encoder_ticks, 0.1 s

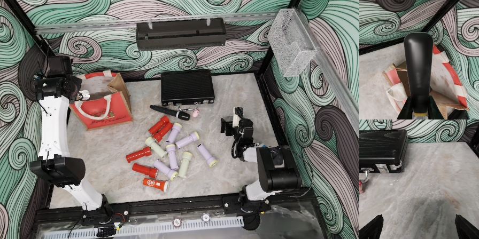R joints -1 90 23 40 -1 1, 387 -306 78, 90 1 -44, 1 -100 -2, 93. L joints 4 105 122 -68 -20 -61, 447 393 321, 57 37 -74, 81 -40 42, 18. Camera -111 -27 979, 50 -2 -87, -7 -100 -2
2034,3067,2307,2507,2031,2055,93,2092,3248,3431,1277,1826,1355,18

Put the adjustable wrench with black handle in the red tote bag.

2034,3067,2307,2507,2031,2055,93,2063,3391,3617,1213,1790,1438,0
